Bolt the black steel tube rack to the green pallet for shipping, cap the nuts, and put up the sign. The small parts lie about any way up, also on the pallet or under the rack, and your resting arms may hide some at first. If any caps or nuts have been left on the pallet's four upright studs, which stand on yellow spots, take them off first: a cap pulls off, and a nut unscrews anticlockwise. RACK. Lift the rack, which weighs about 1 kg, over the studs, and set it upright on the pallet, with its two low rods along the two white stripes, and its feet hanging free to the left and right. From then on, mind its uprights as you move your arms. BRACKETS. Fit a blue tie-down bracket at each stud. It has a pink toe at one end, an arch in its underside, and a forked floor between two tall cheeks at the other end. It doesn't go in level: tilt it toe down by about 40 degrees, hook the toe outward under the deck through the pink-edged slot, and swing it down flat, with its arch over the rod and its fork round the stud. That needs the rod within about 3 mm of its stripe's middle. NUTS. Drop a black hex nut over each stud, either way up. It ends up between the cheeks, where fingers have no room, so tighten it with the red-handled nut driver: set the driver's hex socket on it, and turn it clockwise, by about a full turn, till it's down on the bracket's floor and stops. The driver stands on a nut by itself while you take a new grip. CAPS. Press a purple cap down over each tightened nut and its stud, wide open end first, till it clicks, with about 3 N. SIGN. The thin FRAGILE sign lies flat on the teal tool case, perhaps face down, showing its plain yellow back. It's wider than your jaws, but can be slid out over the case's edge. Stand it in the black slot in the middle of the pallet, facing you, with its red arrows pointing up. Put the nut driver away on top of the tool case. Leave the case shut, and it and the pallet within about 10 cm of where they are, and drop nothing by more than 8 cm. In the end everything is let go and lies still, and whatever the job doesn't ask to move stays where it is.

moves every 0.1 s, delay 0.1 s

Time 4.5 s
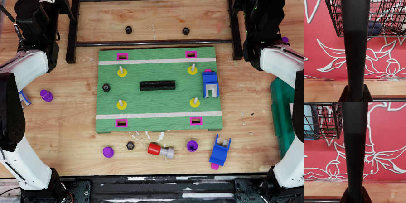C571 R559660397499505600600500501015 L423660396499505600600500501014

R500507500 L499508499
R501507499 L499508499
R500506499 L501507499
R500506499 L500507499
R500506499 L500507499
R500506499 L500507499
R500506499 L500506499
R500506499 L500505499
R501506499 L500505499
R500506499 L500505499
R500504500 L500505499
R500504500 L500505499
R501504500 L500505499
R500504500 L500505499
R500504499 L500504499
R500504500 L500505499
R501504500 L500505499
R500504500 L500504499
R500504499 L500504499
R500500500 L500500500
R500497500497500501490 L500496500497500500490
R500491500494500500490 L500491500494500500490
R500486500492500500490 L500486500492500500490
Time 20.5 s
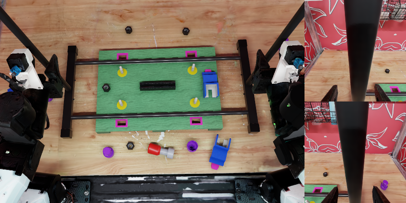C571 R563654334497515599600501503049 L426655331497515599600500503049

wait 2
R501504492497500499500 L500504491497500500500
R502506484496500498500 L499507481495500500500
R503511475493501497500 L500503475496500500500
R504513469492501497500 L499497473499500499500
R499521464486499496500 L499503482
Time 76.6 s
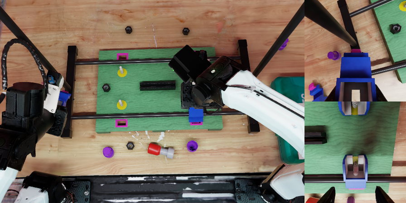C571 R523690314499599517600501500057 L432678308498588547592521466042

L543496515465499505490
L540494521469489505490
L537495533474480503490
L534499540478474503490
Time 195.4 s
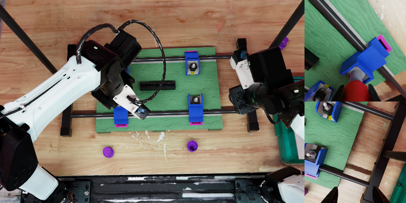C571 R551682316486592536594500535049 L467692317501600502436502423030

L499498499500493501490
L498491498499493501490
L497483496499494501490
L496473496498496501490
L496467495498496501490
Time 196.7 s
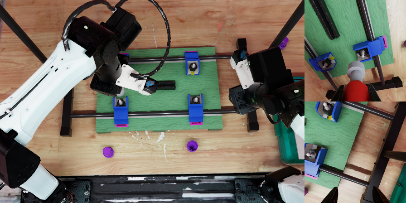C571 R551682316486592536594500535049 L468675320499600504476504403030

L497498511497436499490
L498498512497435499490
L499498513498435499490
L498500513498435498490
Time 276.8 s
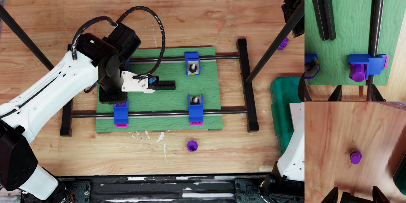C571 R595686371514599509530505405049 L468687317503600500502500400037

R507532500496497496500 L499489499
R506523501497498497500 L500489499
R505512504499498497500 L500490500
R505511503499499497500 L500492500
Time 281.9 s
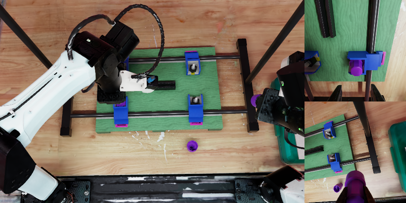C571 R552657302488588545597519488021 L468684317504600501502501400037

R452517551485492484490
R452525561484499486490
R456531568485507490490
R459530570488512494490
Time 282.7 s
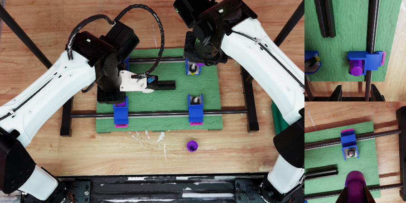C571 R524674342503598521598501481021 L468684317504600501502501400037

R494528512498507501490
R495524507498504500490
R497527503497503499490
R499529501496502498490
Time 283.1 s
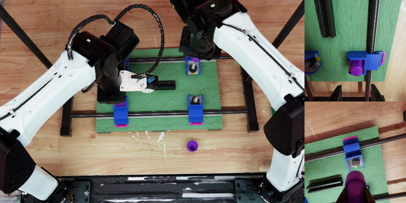C571 R523677345502598521597502477021 L468684317504600501502501400037

R499526501496502498490
R499521502497502498490
R498517503498502499490
R499517502497502498490
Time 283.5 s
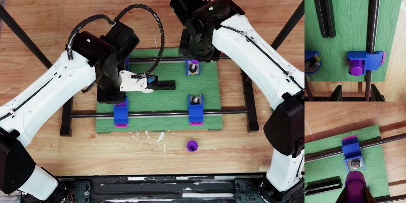C571 R523679345502598520597502477021 L468684317504600501502501400037

R499517501497502498490
R499516501497502498490
R500515501497502498490
R500511500
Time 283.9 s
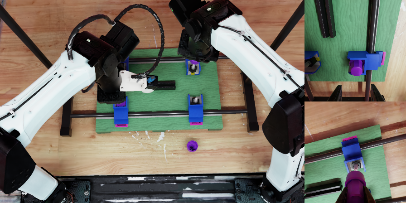C571 R522682345504598519597501476021 L468684317504600501502501400037

R500505500
hold
hold
hold
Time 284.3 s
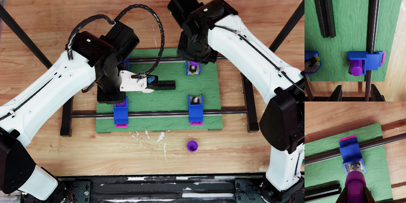C571 R522684345505598517597500475021 L468684317504600501502501400037

R500501500
R499504501502500500490
R499509501503500500490
R500512501504501499490
R500510501504501499490
R499506502505500500490
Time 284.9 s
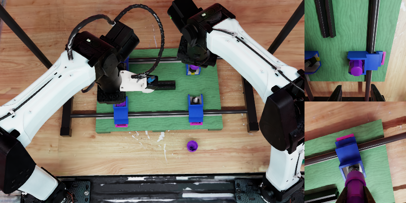C571 R523689344506599516597499474021 L468684317504600501502501400037

R498500502505500500490
R498498502504499500490
R498497503503499500490
R498497503
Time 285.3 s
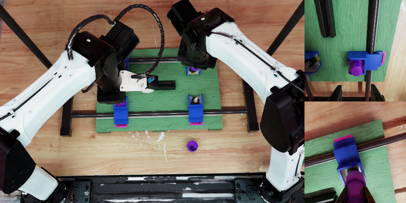C571 R523690344506598518596499474021 L468684317504600501502501400037

R499497502
R499497500
R500497500
R501497499
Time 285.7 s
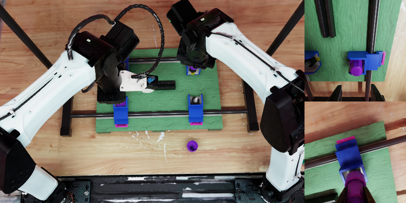C571 R523691345506598519597499474021 L468684317504600501502501400037

R501496500
R501496500
R501496500
R501496500
R501496500
R501496500
R501496500
R500497500
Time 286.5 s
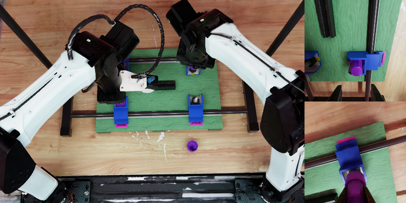C571 R523690345506598520597499474021 L468684317504600501502501400037

hold
hold
R499501500
R498502500
R498502500
R499502500
R499502499
R499502499
R499502499
R499502499
R499502499
R499502499
R499502499
hold
hold
R499502499
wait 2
R500504500
R500506500
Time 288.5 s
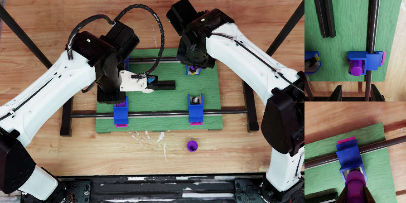C571 R523690345506598521597500474021 L468684317504600501502501400037

R500509500
R499510501
R499511502
R499514502
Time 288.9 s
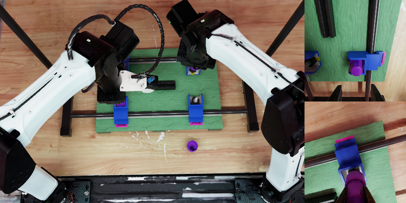C571 R523690344506598520597499474021 L468684317504600501502501400037

R499518502
R499521503
R498525503
R498528503
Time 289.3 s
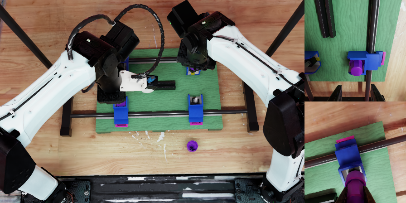C571 R523690344505597522597500474021 L468684317504600501502501400037

R499531502
R499534502
R501529501497501499490
R501515502
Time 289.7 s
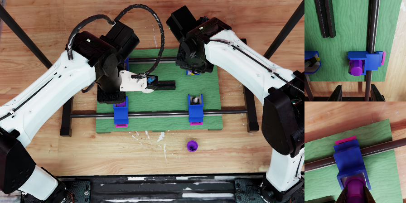C571 R522695345505597522597501475021 L468684317504600501502501400037

R502514500
R502514500
R502514500
R501514500
R501514500
R501514500
R501516500
R501519500
R501519500
R501519500
R501518500
R501518500
R501518500
R502518500
R501518500
R501518500
R501509500499501499517 L493498496501497499508
R500500500501500500517 L487496493501494498508
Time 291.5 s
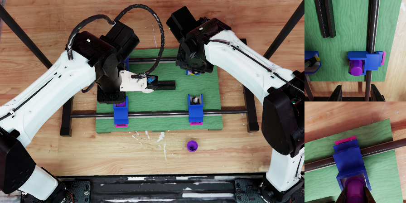C571 R522696345505597523597501475023 L468684316503600501502501400038

R500499500501500500513 L467488482503485494505
R498500500 L453476476507476490500
R499490496499500500500 L437468470512464486500
R500480492 L432467469515457483500
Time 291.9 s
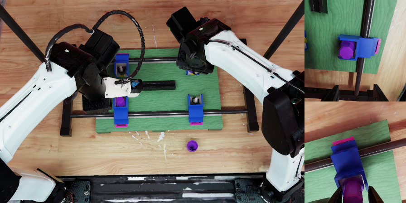C571 R523696345506597523597500474037 L453681309508600506522504403044

R498470493 L433475472515452484500
R495459496502500502500 L437481476514450484500
R495462500504501503500 L443489482509449486500
R498472500503501502500 L445494487506448487500
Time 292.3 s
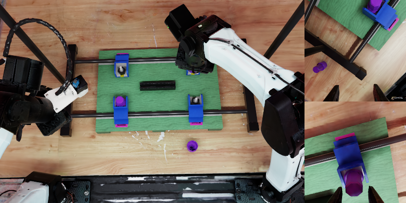C571 R522692343506597521597499476037 L432675300513595527565512425044

R501481499 L448498497500451488500
R500485500 L448500506496454489500
R499485501503502502500 L456503521491468490500
R499485502503502502500 L463504535488480491500
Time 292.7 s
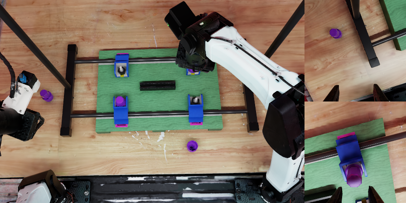C571 R522689343507598521597499476037 L412676298507596528597501474044

R498486503503501502500 L473507549487500498500
R499488502503501502500 L479511554487514503500
R499493501 L491512553490530511500
L499514551492542516500
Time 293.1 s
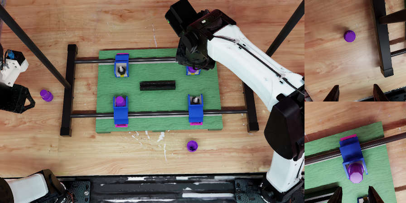C571 R522685343505597524597502474037 L404682315512599508595491470044

R500502500 L504517539496539515500
R501503500 L503519531500532513500
R501503500 L498520517501519509500
R500503500 L496521508502511506500
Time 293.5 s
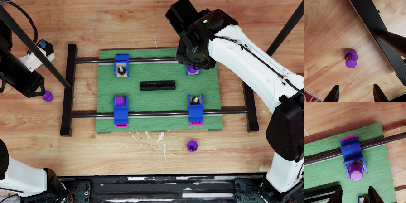C571 R522685343504597524597502474037 L408689324504600499581496441044

R501503500 L495516503501505504500
R501503500 L497509501501503503500
R501503500 L497501505502502503500
R501503499 L497499503501502503500
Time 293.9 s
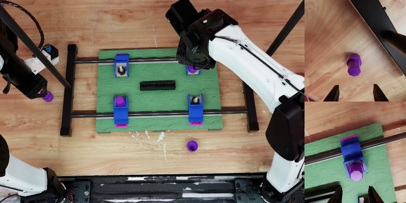C571 R522685343504597524597502474037 L407694325502600500578498437044

R501503499 L498499501501502503500
R501503499 L498499501500502503500
R501503499
R501503499
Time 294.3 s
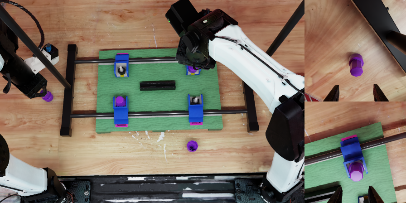C571 R522685343504597524597502474037 L407694325500600500577500436044

R501503499
R501503499
R501502500
hold
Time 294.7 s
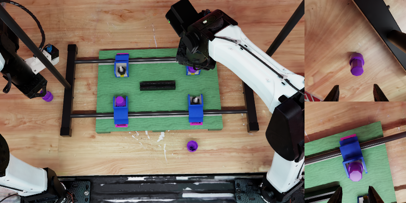C571 R522685343505597524597501474038 L406694325499600500577500436044

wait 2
L500501501501492499500
L501503502501484499500
L501509503502473499500
L502516503502466499500
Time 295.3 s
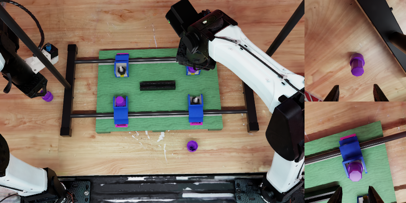C571 R522685343505597524597501474038 L406694326499600500580501441044

L502522501501472499500
L502525501500481499500
L501523501500489499500
L501521500500493499500
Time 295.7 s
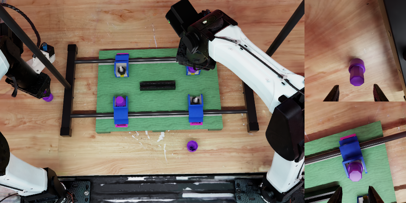C571 R522685343505597524597501474038 L407700325499600500592501461044

L501514500500495499500
L501509501500496500500
L501505501500497500500
L501504499
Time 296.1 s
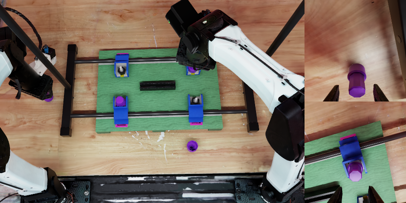C571 R522685343505597524597501474038 L407703326499600501593501463044

L500504498500498499465
L500504498500498499465
L500503498499498499481
L501503498499498499489
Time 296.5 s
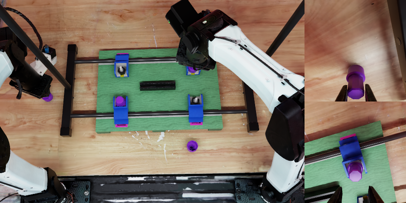C571 R522686343505597523597501474038 L407703326499600501593501463021

L501503498499499499489
L501503498499499499489
L501503498
L501503499
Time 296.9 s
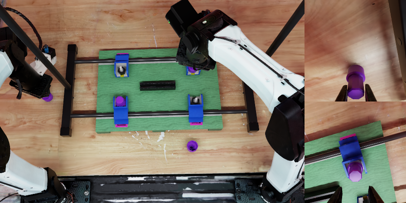C571 R522686343505597523597501474038 L407703326499600501593501464021

L502494496
L502485493497500499490
L502474491498497498490
L500464489499495498490
L498452481505485496490
L495444471510476494490
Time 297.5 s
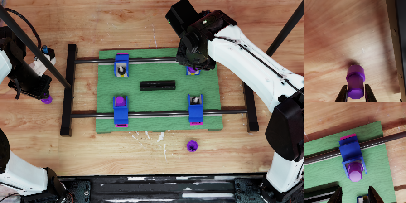C571 R522686343505597523597501474038 L408699323500600498595499468021

L500438453516471494490
L508441439519471494490
L523447438521484496490
L530450445523495500490
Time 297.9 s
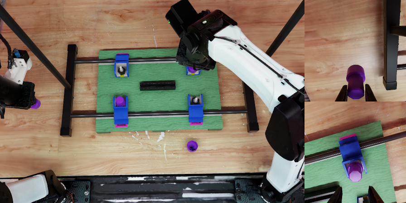C571 R522686343505597523597501474038 L408680308500598520600501495021

L537460462518512503490
L542468474512524506490
L547478493501537508490
L549481506494544512490
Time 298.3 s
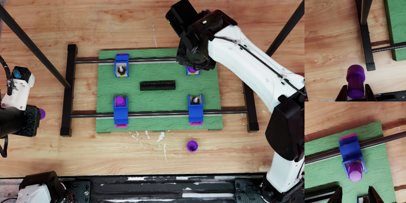C571 R522686343505597523597501474038 L422670297504593536596506474021

L553482524489546514490
L557484535487546516490
L555491547485537515490
L552497553485529514490
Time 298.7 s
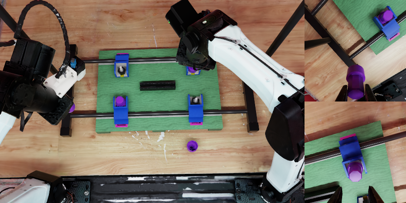C571 R522686343505597523597501474038 L443668309504599514571507430021

L547501560489520509490
L544505564491515506490
L541511562495512502490
L540514559497511499490
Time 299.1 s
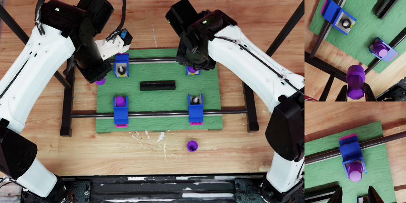C571 R522686343505597523597501474038 L458673330499600503560503420021

L527515538499509498490
L518515522500507498490
L508511505500505498490
L506507502501504498490
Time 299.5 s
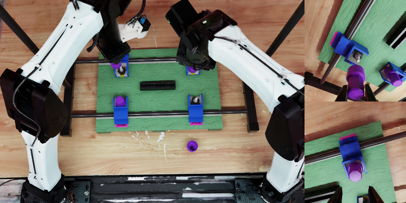C571 R522686343505597523597501474038 L466681344498600501555502416021

L504509500500504498490
L503507499500503498490
L504502500501503498490
L504498501502503498490
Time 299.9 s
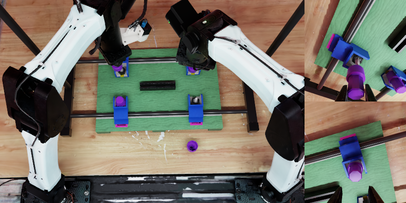C571 R522686343505597523597501474038 L466686343498600499554500416021

L504494501502503498490
L504493500501503498490
L503493500501503498490
L503493499501503498490
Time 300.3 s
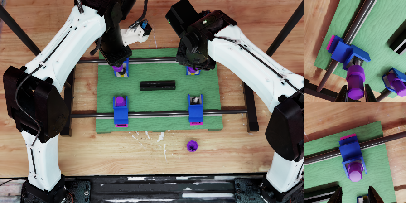C571 R522686343505597523597501474038 L466686344498600500554501416021

L503493499501503498490
L502493500
L502493500
L501493501
